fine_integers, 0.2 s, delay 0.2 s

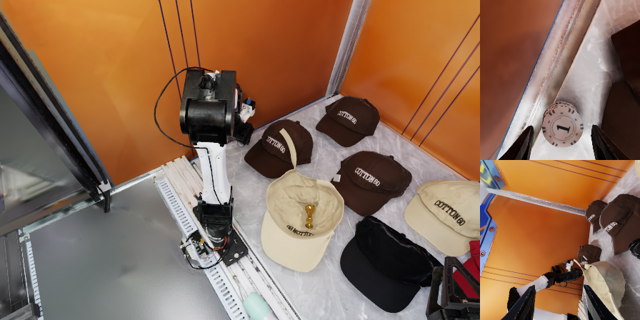R 220 -70 265, 64 76 4, 21 -12 -97, 45. L 237 555 30, 35 14 -93, 41 -91 1, 59. Camera -129 0 700, 35 54 -77, 83 -55 0
22042,-6957,26504,-15321,3613,-7425,4488,23663,55484,2959,-29530,-6350,-5761,5889

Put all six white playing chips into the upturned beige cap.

22038,-6959,26493,-15302,3601,-7427,4546,23902,55829,1821,-29416,-6249,-5902,5892
